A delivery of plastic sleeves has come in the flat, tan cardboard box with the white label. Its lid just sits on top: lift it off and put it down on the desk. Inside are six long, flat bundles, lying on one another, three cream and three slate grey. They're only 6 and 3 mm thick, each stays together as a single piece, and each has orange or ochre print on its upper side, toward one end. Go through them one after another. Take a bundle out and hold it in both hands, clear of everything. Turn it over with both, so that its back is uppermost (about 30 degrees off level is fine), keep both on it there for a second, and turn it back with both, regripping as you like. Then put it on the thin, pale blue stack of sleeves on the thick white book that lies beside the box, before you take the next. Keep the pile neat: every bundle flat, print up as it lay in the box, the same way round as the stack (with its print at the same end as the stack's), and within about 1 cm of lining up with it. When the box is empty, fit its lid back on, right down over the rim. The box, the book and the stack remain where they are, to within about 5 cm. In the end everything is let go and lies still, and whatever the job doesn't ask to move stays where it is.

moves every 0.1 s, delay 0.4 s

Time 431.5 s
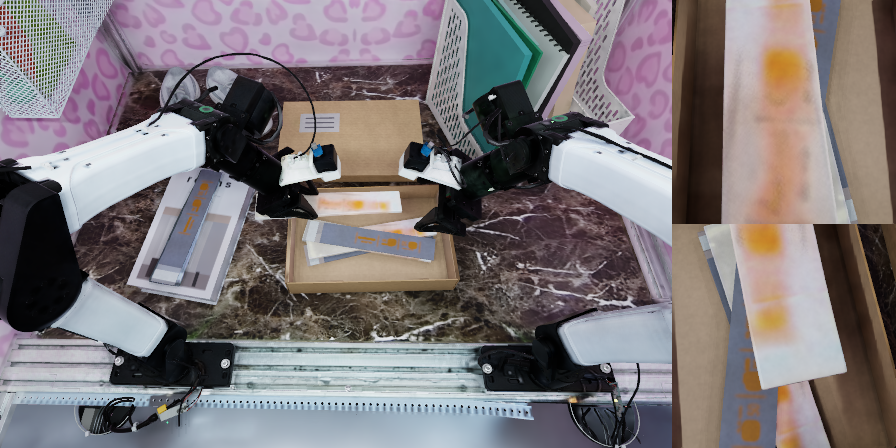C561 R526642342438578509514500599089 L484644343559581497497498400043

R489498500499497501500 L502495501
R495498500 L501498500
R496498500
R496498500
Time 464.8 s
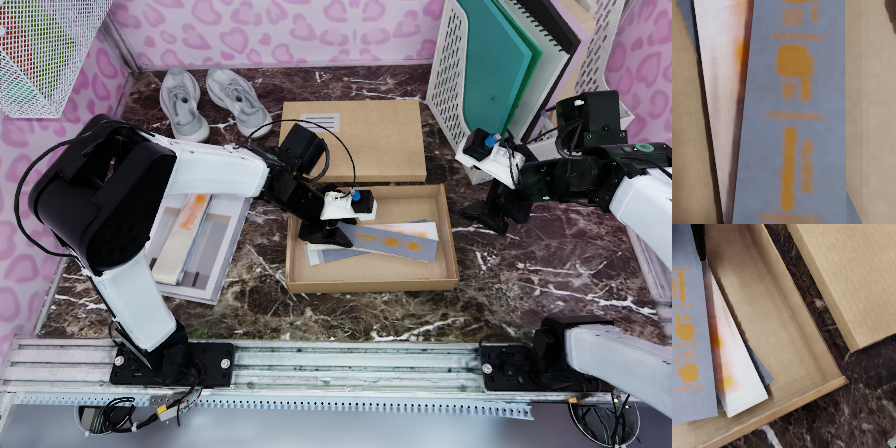C561 R546635343441572537542488590089 L500666341564576490480504402045

R484505499497494499500 L458477501485483508500
R468509498494487498500 L457477501483481509500
R455514497491482498500 L471482500487487507500
R453515497491482498500 L483491497491492505500
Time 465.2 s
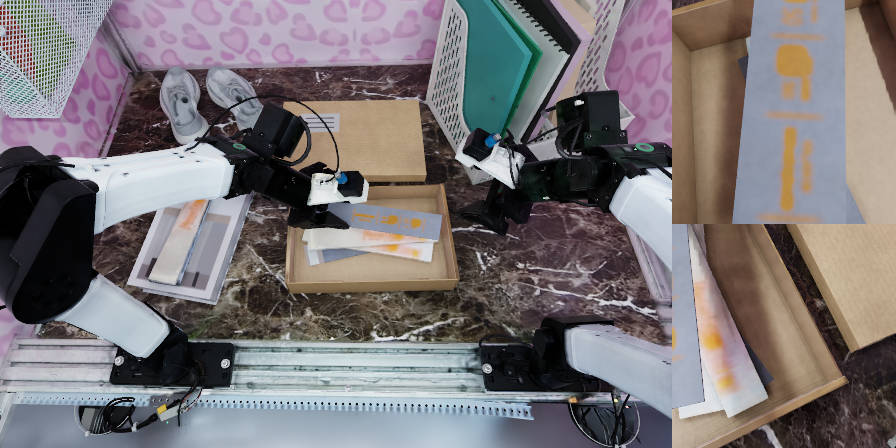C561 R546635343441572537542488590089 L497649342570571501484516403045

R456514498492484498500 L493499495494497503500
R456512499493484498500 L497501498497498502500
R464507501496488499500 L499499501
R471503500498491499500 L499498503
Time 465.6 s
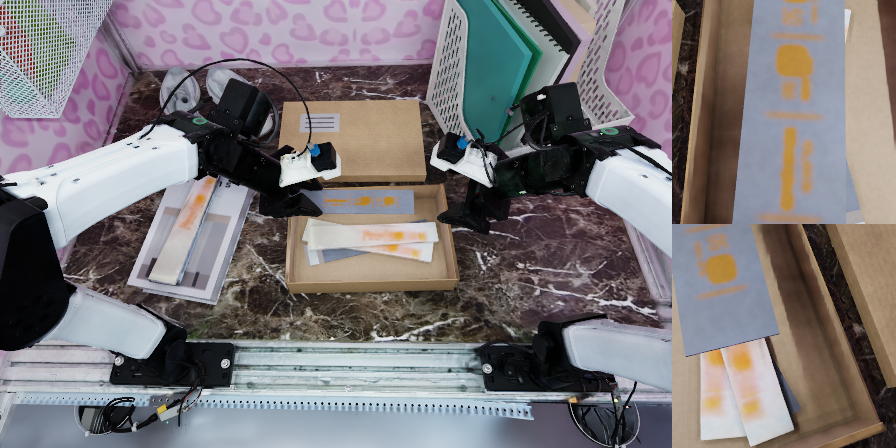C561 R536638343438575522528494596089 L486642344565576503499505400045

R477500499499493500500 L500498503
R478499500500493500500 L500498503
R486502500499496500500 L501498503
R493503498 L500498503
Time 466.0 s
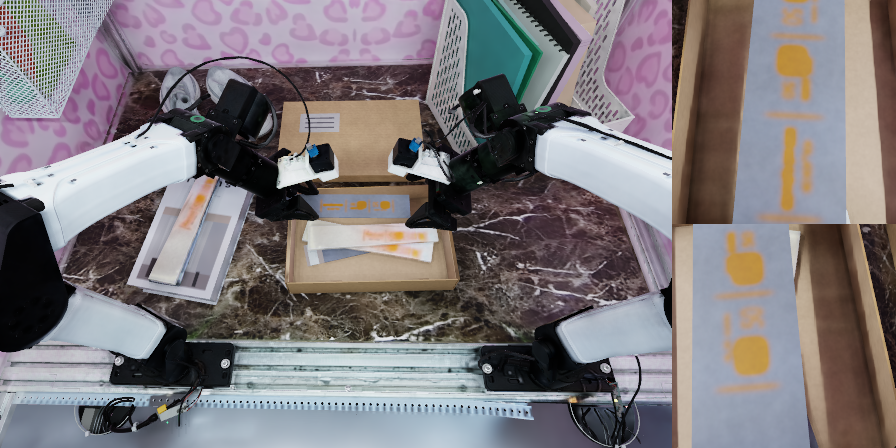C561 R523642343437578505510501599089 L485642342563578501501500400045

R498503498 L500499502
R498502498
R498502498
R498502499
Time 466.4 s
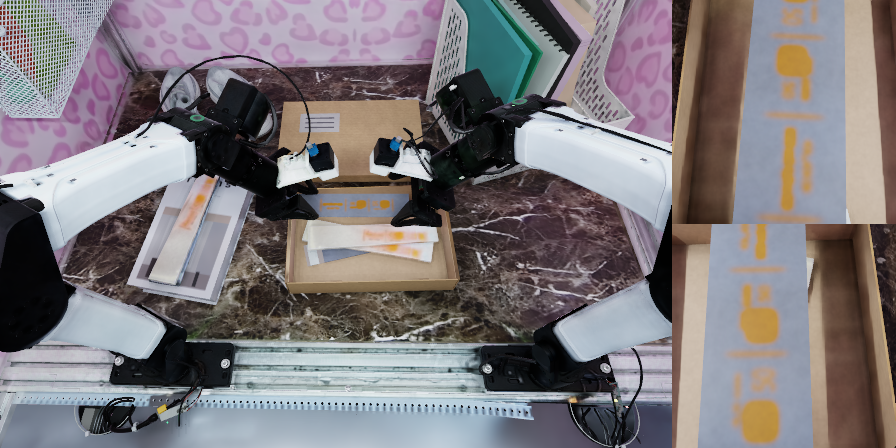C561 R517641343437578501504501600089 L485642343563578501501500400045

R499502499
R499502499
hold
hold
hold
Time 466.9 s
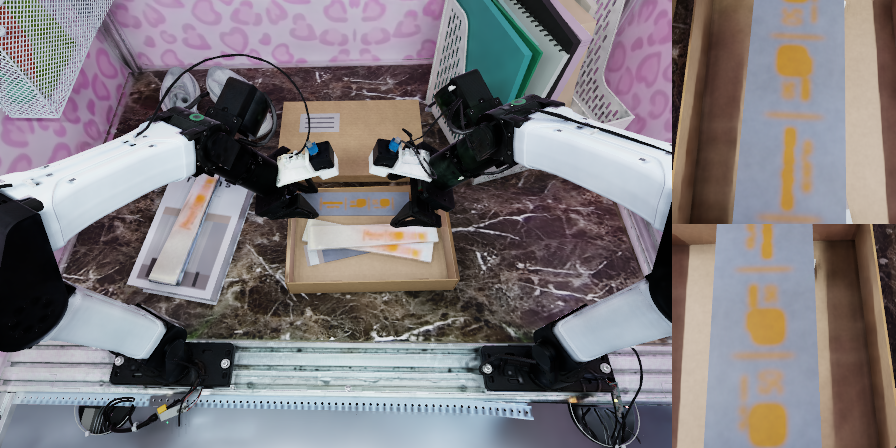C561 R517641343437578501503501600089 L485642343563578502502501400045

hold
R500502497500499500482 L501500500500500500490
R500503494499499500482
R500504491499498500490
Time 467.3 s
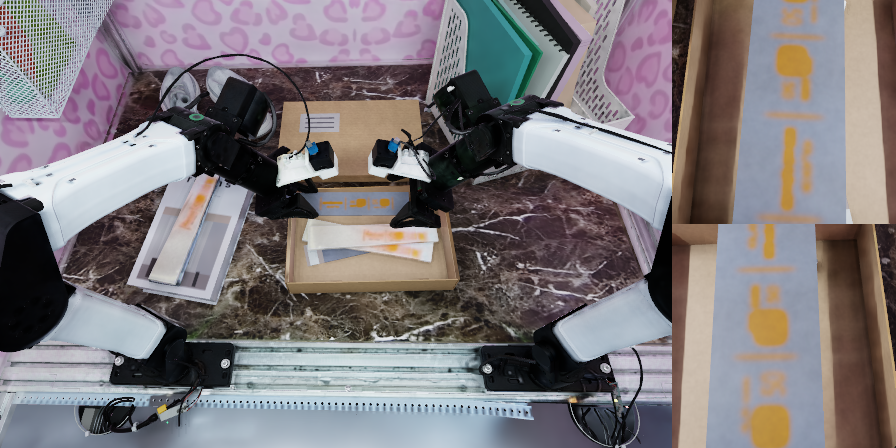C561 R516642343437578501503502600089 L485642343563578502502501400045

R501504492499499499460
R502502493499499500460
R502501496500500500473
R502500496500500500482
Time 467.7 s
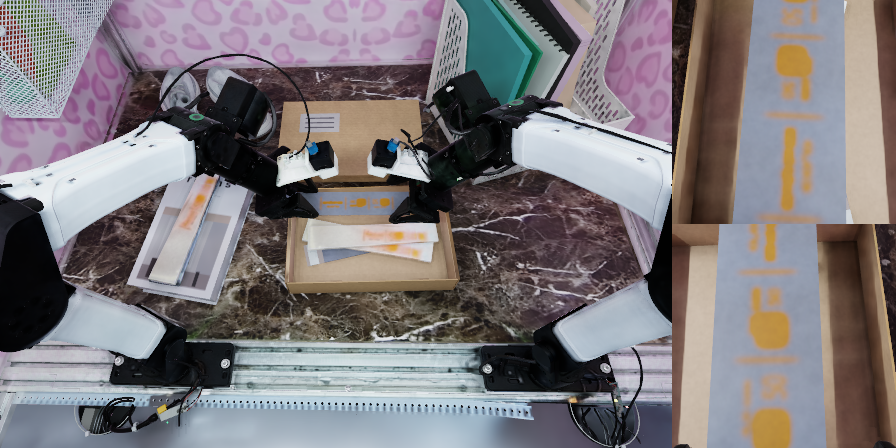C561 R516642343437578501503502600072 L485642343563578502502501400044

R502500496500500500482
R502500496500500500482
R502500496 L500500500499500500514
R502500496 L500500500499500500509
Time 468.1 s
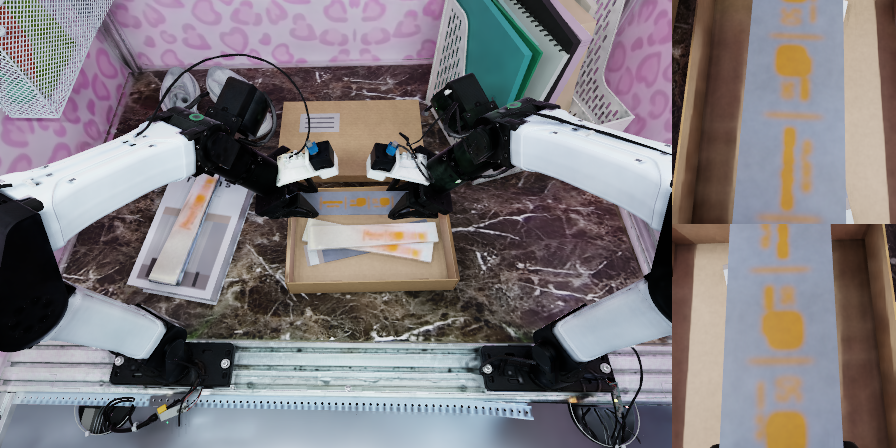C561 R516642342437578500502502600044 L485642343563578502502501400044

R502499497 L500500500499500500506
R501498499
R500498499
hold
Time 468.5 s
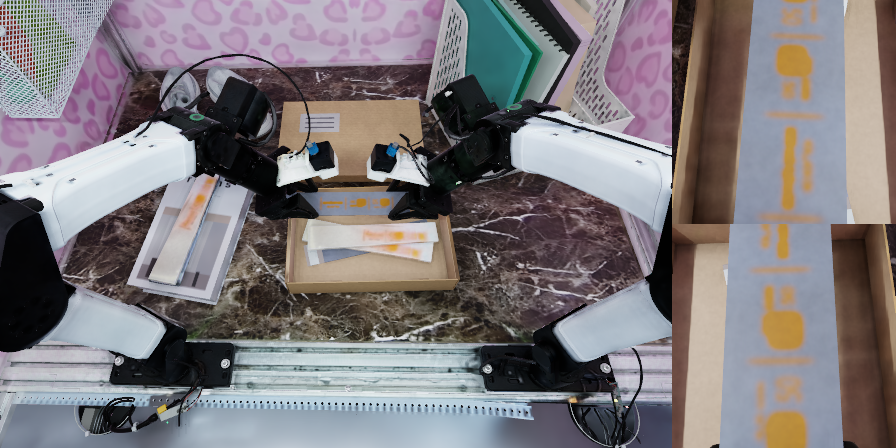C561 R516643341437578500503503600044 L485642343563578502502501400055

hold
L502503499498503500500
L504505498498506500500
L505505498498507500500
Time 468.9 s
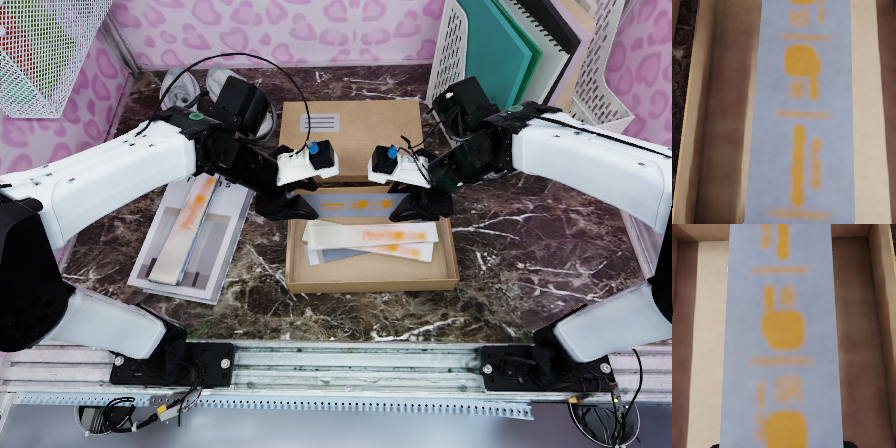C561 R516643341437578500503502600044 L485641343563578502502501400054

L504503498500506500500
L502500498501505500500
L502499498501503499500
L501499499501503499500
L502499499
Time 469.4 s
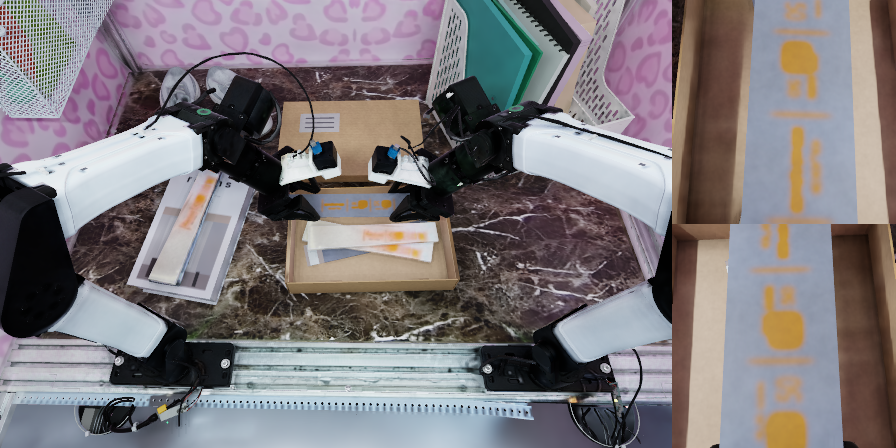C561 R517643341438578500503502600044 L486643343562579497498498400054

L502500499
L502500499
hold
hold
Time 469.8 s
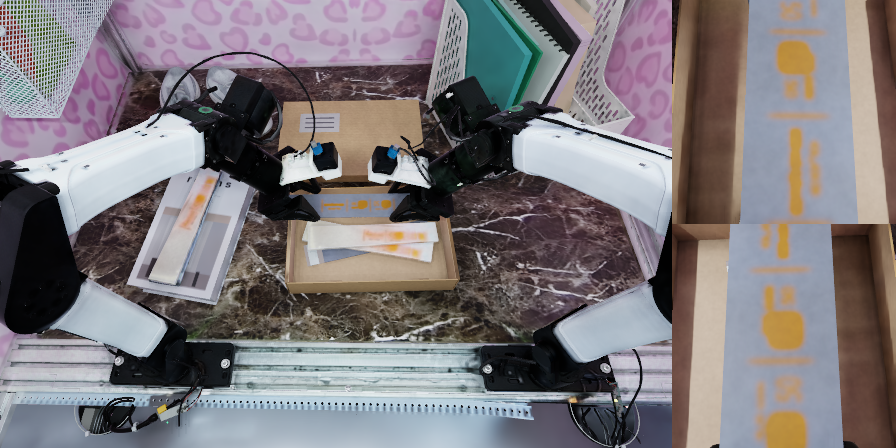C561 R516643341438578500503502600044 L486643343562579497496499400054

hold
L500500500500500500471
L500500500500500500471
L500500502501499500481
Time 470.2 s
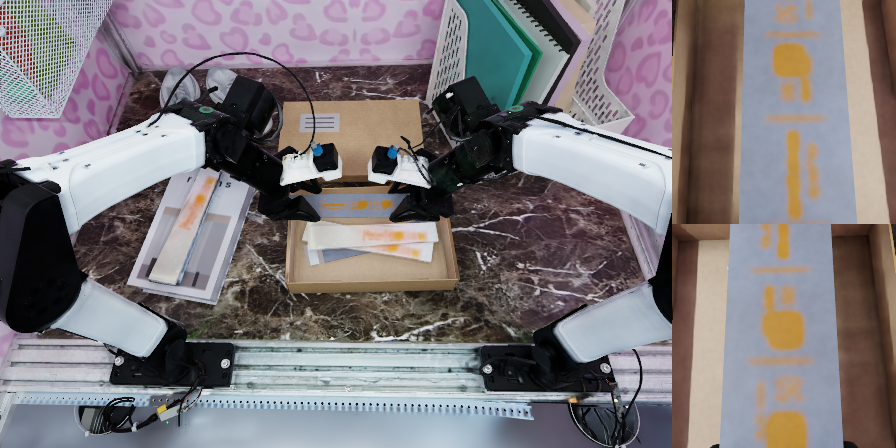C561 R516643341437578500503502600044 L486643343562578496495499400054

L500500502501499500482
L500500502501499500482
R500496501503499500490 L500496504504499500490
R500493503505499500490 L500492506507499500490
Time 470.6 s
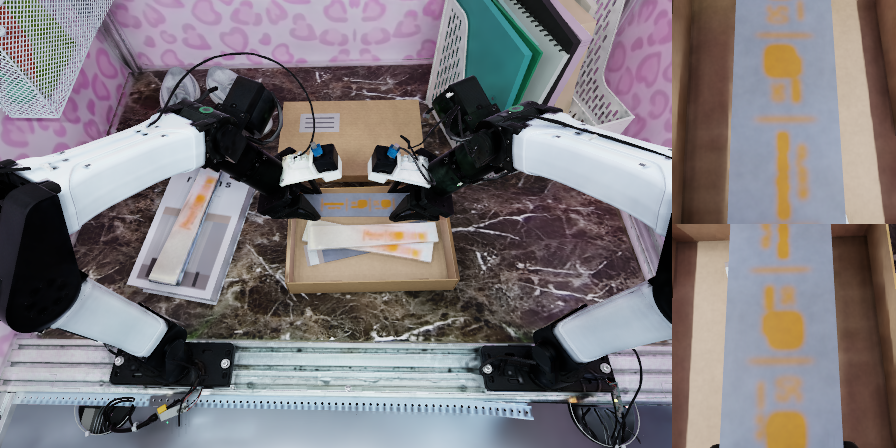C561 R516643341437578500503502600044 L486643342562578495495498400044

R500483508513499500490 L500483510515499500490
R500475512520499500490 L499474514522499500490
R499463519531499500490 L498462520532499501490
R498456524537499500490 L497455525539499501490
R498453528542499500490 L497452529543499501490
R498453531544499500490 L497451531545498501490
R498452532544499499490 L497450532546498502490
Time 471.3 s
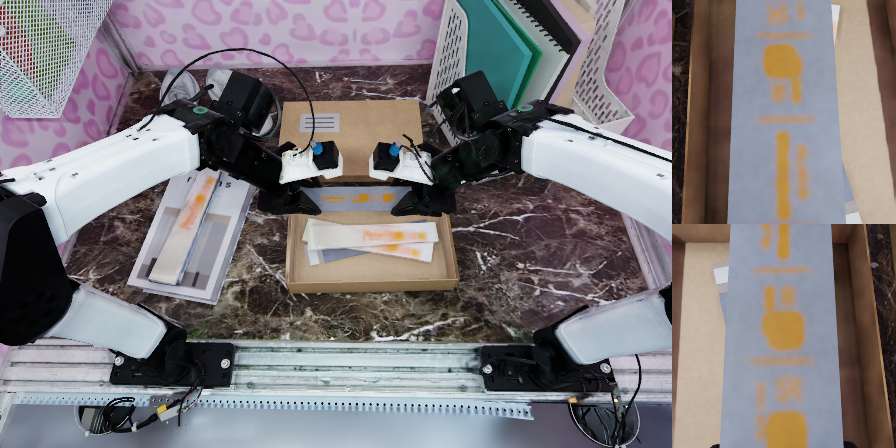C561 R517638342438578509503491600044 L486638344563578503495509401044

R498450534545499499490 L497449533547498502490
R497447534546499499490 L497446533548498502490
R498446534547500499490 L497444533549498502490
R497444533548500499490 L497442532550498502490
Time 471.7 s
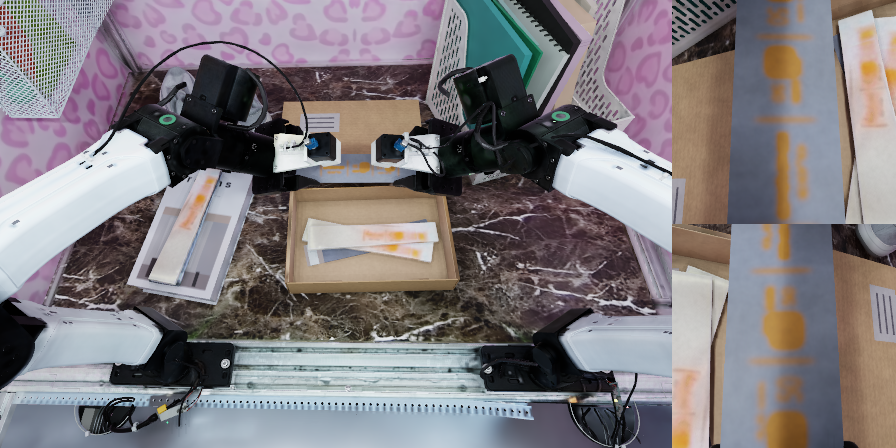C561 R517625348438569538503454589044 L487625349565569532495545411044

R497441532548500499490 L496439531551498502490
R497439531549500499490 L496437530551498502490
R497437531549500499490 L497435528551498502490
R498436530549500499490 L497434527551498502490
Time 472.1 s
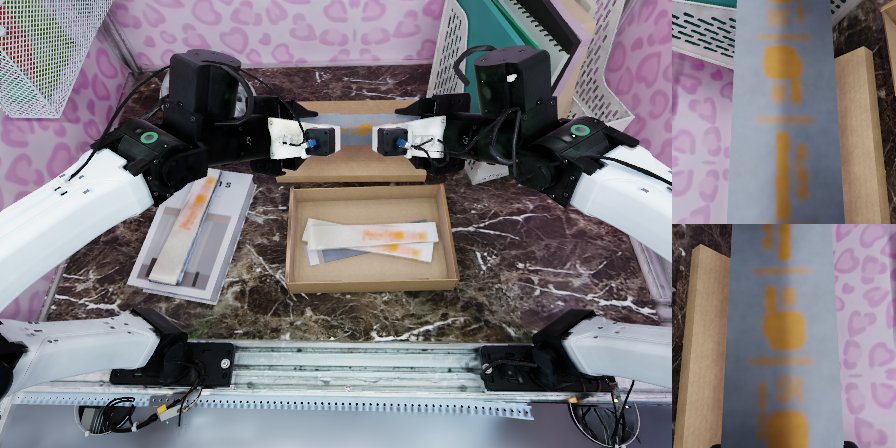C561 R518610357439546565502419559044 L487610359566547560496581441044

R497437529549500499490 L498435526551498502490
R497439528549501500490 L498437524551498502490
R497440525548501500490 L499437521550499502490
R497438523549500500490 L499436518551499501490
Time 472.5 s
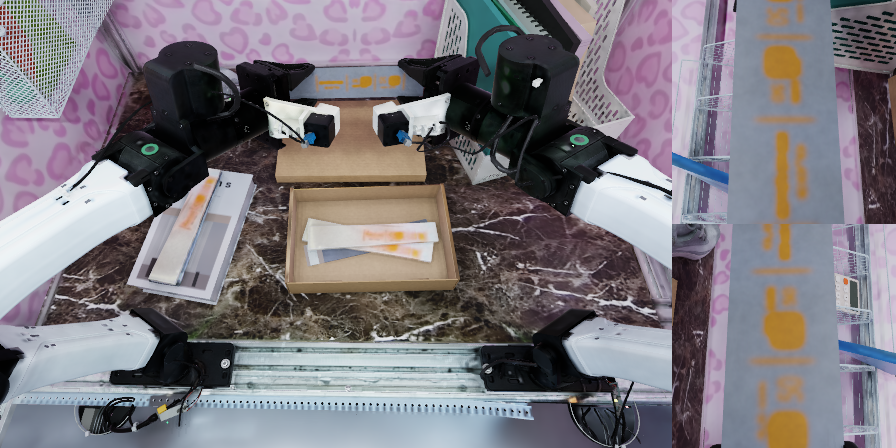C561 R518594366439515578500402518044 L487594367566515574498598481044

R498434520550500499490 L499432515551499501490
R498428517552500499490 L499427512553499501490
R498426513552500500490 L499425508554499502490
R499429511552501500490 L499427506553499502490
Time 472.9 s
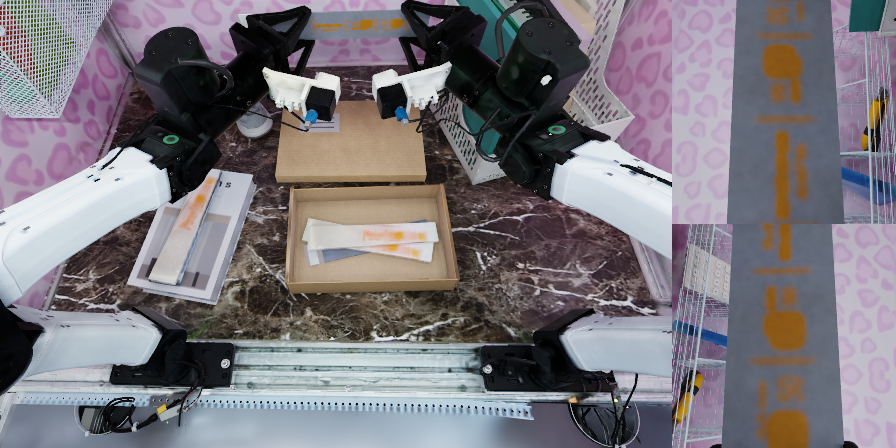C561 R518581377439483578498403478044 L487581378565484574499597522044

R499434510550501501490 L500432504552499502490
R500445506544501501490 L500444501545499502490
R500456504537500501490 L500455499539499502490
R501470501527500501490 L501469495529498502490
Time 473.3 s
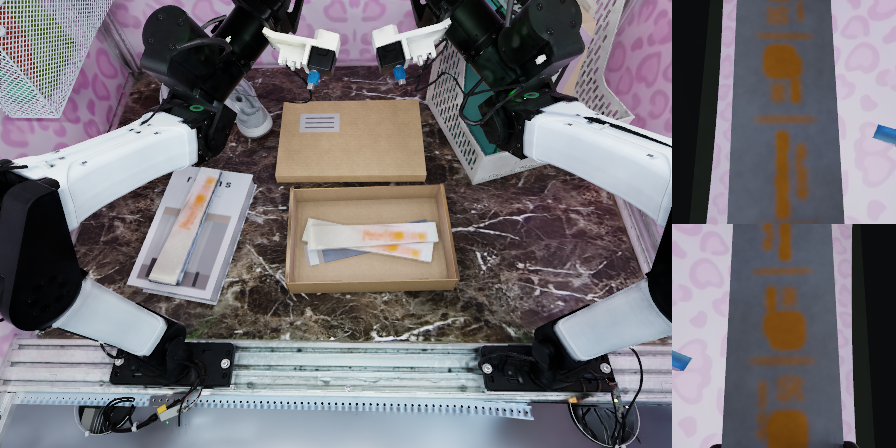C561 R518564385438455565497419441044 L487565387564455562501581559044

R501480502519501501490 L501479496521498502490
R501493503510501501490 L501491497512499502490
R501500505505501501490 L502498499506499502490
R500506508 L503503501502499502490
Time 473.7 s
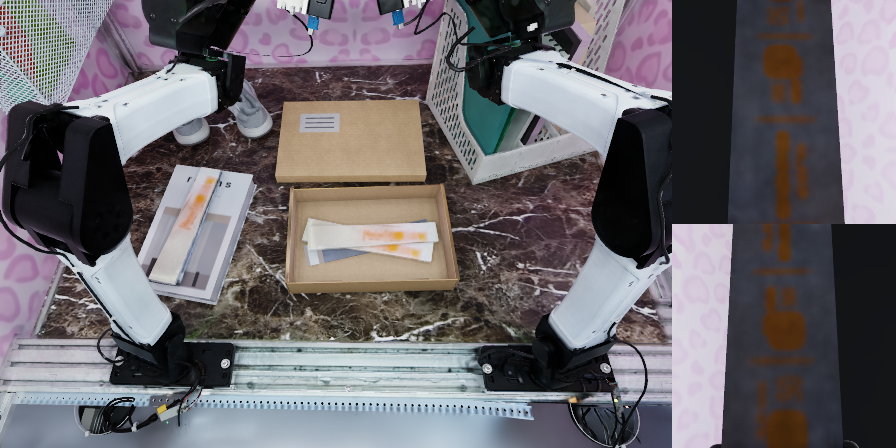C561 R517545390437432537496455411044 L487546392563430534502545589044

R500507511 L503505503
R501508512498501502490 L502505504
R501508513497501502490 L502505505
R501508512497501501490 L502506506
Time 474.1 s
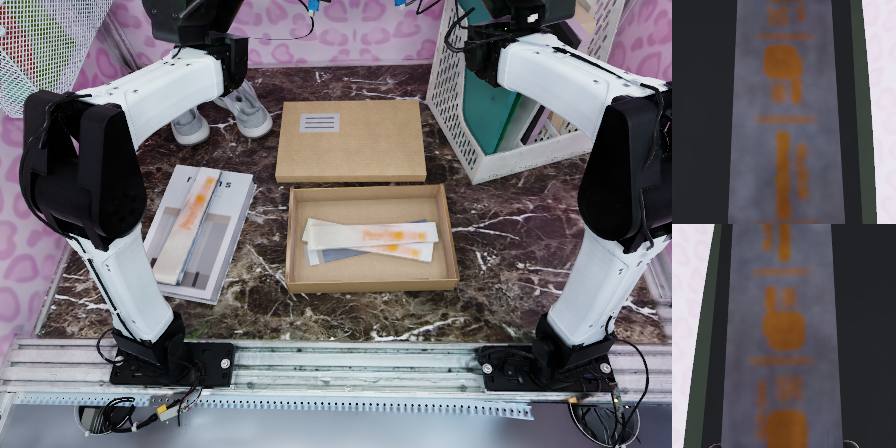C561 R517541389436429530496465407044 L487542390563427526502535594044

R501506510497501501490 L502504505
R501504507497501501490 L501502503
R501502505
R501501504
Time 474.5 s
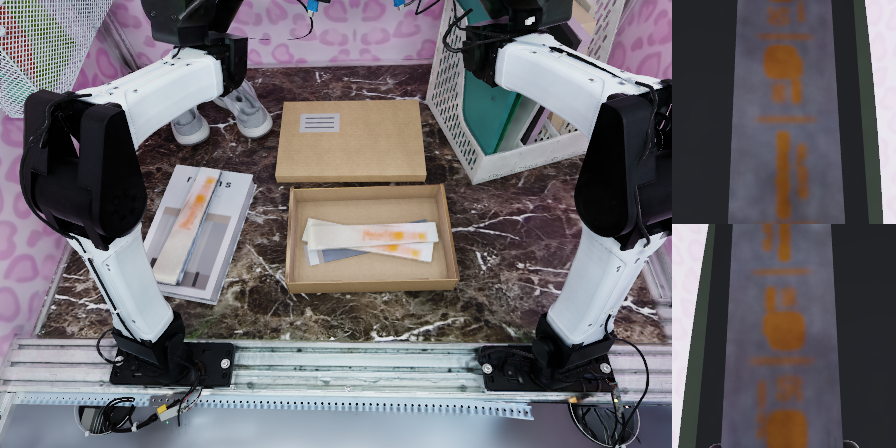C561 R517542389436428528497466406044 L487542390563427526501534594044

R501501504
R501501504
R501501504
R501501503
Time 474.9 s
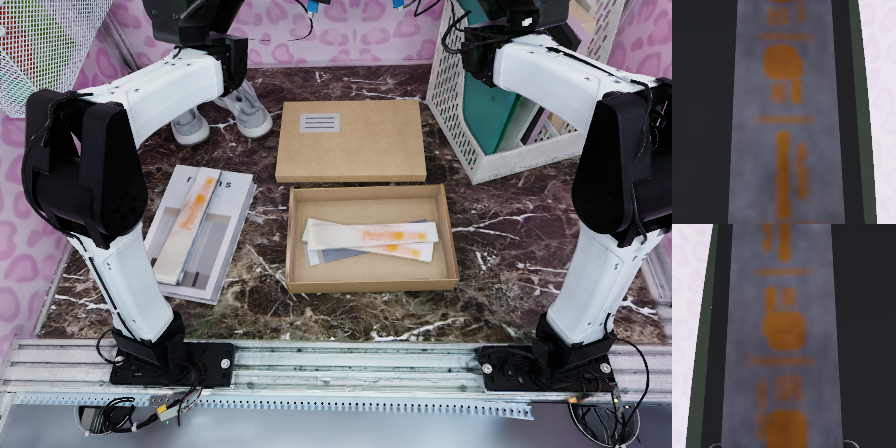C561 R517542390437428529497465406044 L487543391563427527500535594044

R501500503
R501500502
R501500502
hold
L500499498
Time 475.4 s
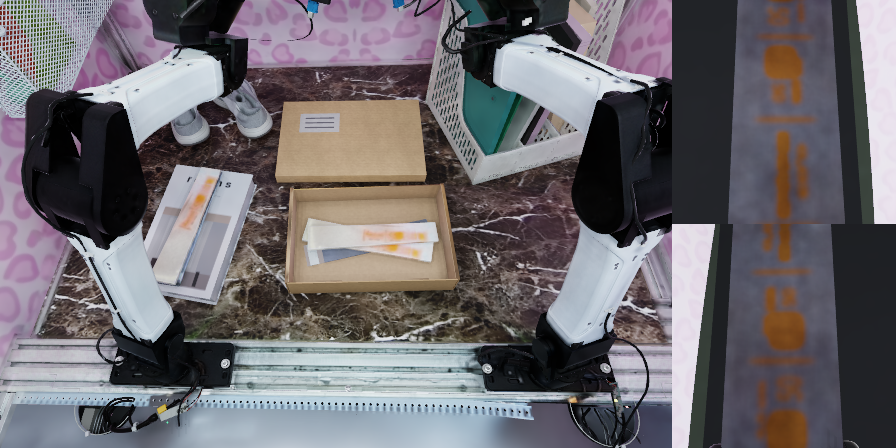C561 R517543390437428529497464407044 L487543391563428527500536593044

L500499498
L500499498
L500499498
L500499498
L500499498
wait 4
R500504499498501500490 L501503497498500501490
R500508498495501500490 L501507496495500501490
R500517493487501500490 L500516491487500501490
R500521487483501499490 L500521485483500500490
R500528480475501499490 L500528478475500499490
R501535479469500498490 L501535477469499499490
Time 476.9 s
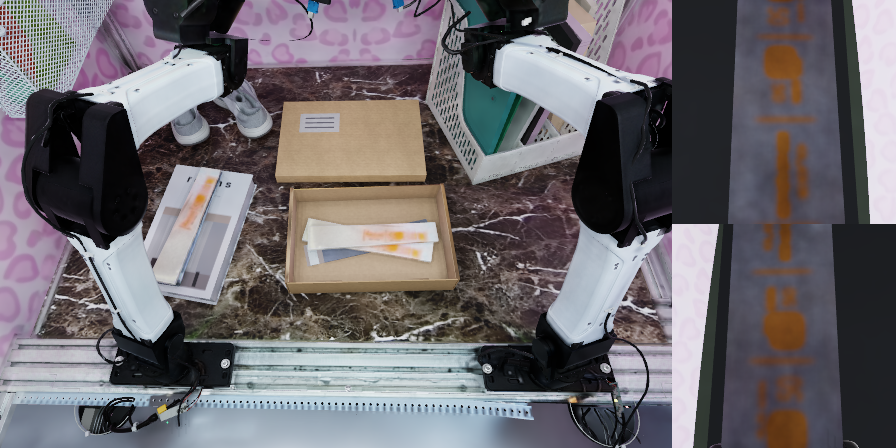C561 R518544391437429531497462408044 L487545392564429529500538593044

R500545481463500498490 L500544479463499499490
R500550484460500499490 L500549482460499499490
R500556487457500499490 L500555486457500499490
R500561489455500499490 L500560488455499499490
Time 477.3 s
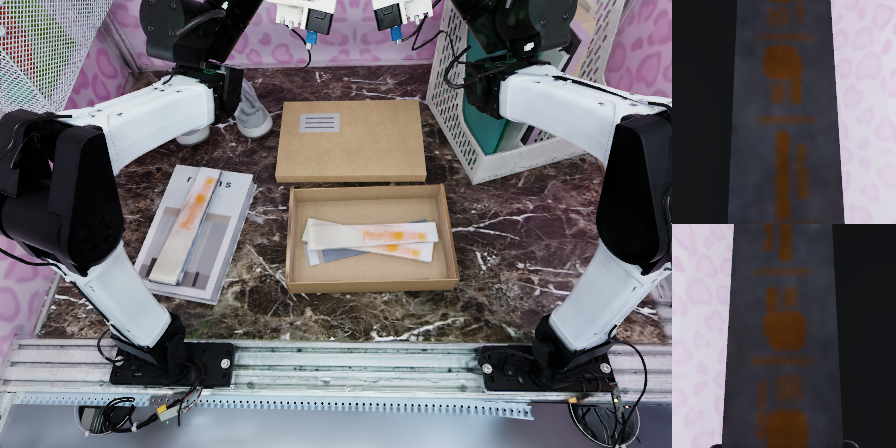C561 R517553386438436546497443418044 L487553387565437543500557582044

R500564488453500499490 L501563487453499499490
R500567487452500499490 L500565486452499500490
R500570485452500499490 L500567485452499500490
R499573483451500499490 L500570484451499500490
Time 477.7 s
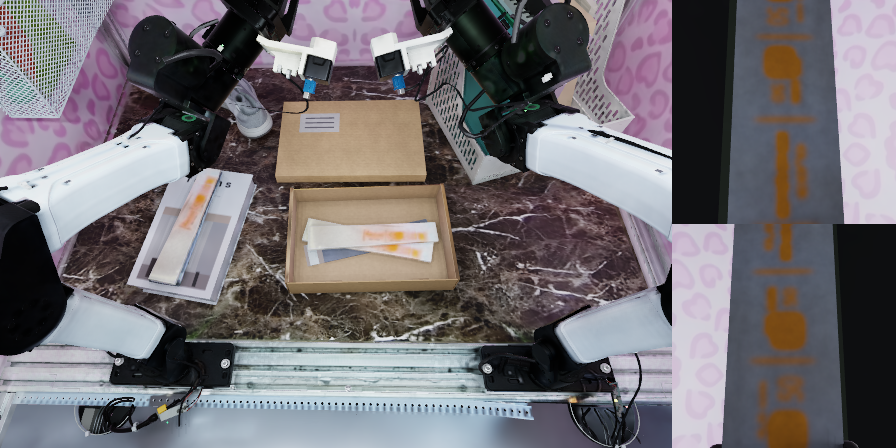C561 R517567376439460568498415448044 L487567377565461565499585553044

R499575481450499499490 L500573482450499500490
R499576479450499499490 L500574480450499500490
R499574476450499499490 L500571477451498500490
R498570473451498500490 L499566475452498500490
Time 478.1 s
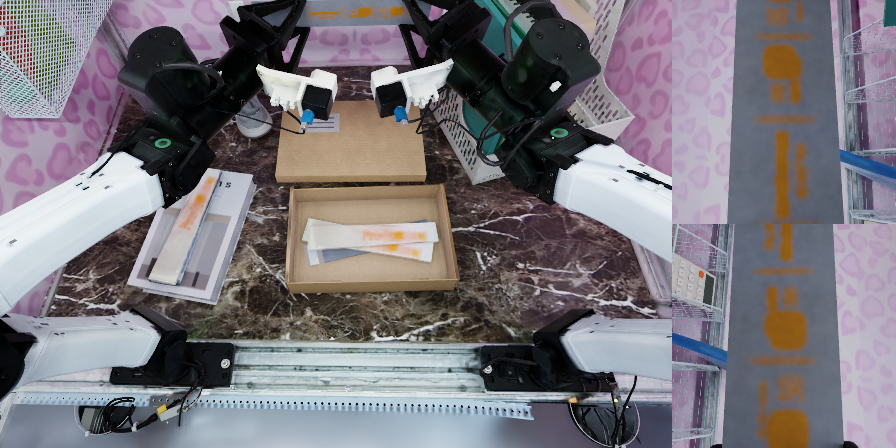C561 R517581370440490579499401487044 L487581371565491575497599514044

R498563470452498500490 L499560473453499500490
R498560468453497501490 L499557471454499500490
R498559467452497501490 L499558471454499500490
R497560466452497502490 L499559471453499500490
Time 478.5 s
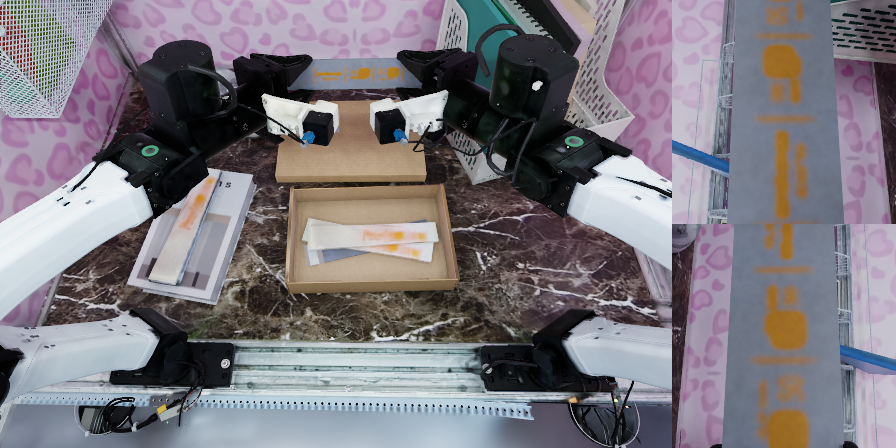C561 R517598364440522577500404528044 L487599366565523573497596472044

R496558465452497503490 L499558470453499499490
R496555463452497504490 L499556470453500499490
R496551462452497504490 L499553469453499499490
R496548462453498505490 L499550469454499499490
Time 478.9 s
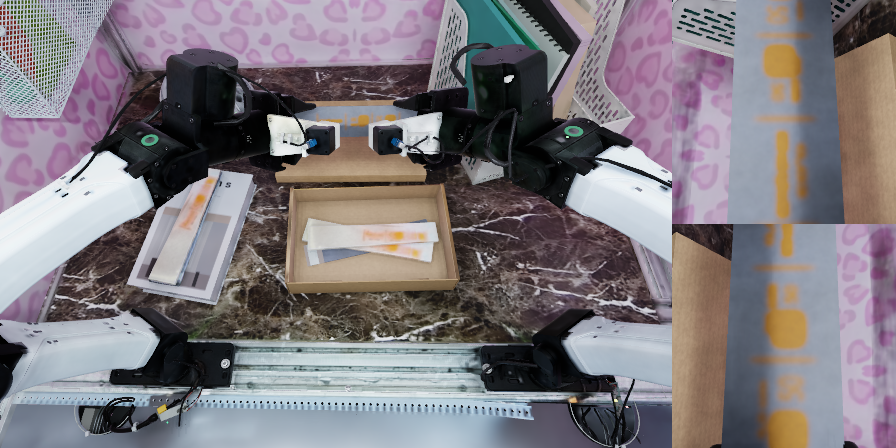C561 R517614357441552561501424565044 L486614358563552557496576435044

R495539465458498505490 L499542471459499499490
R495531468463498506490 L499534474464499498490
R495518475472498506490 L498521480474498498490
R494509481479498506490 L498512485481498498490
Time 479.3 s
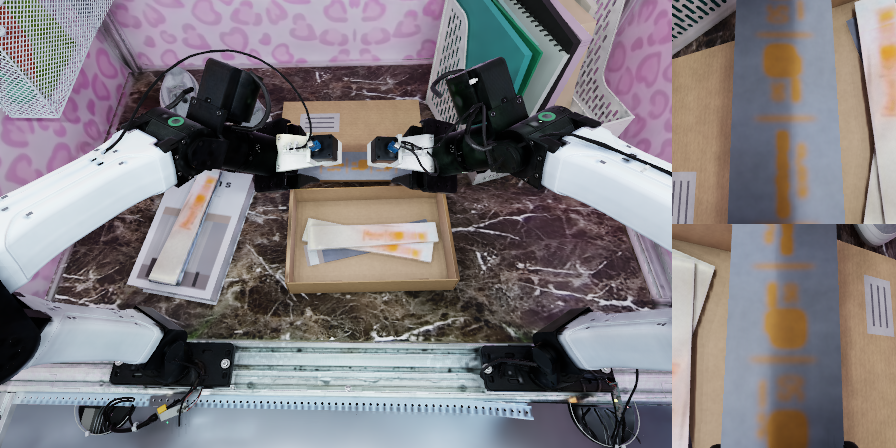C561 R517631350441574533502461592044 L486631351562573528495539408044

R494500487487499506490 L499503491488498498490
R495497491491499506490 L500499495493499498490
R495495494494500506490 L500497497495499498490
R495494495495499506490 L500496498496499499490
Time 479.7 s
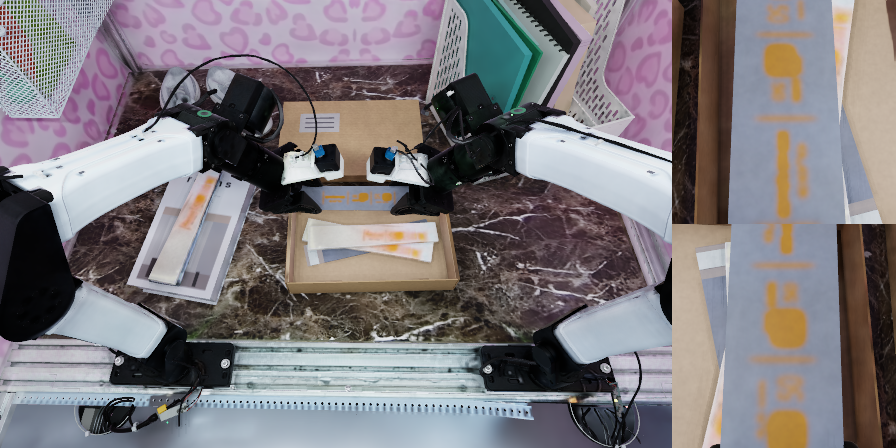C561 R517643343441580506502494600044 L486643344561579501495506400044

R495494495495499506490 L500496499497499499490
R495494496495499506490 L500497499497499499490
R495494496496499506490 L500497500497499498490
R496494497497499505490 L500497500
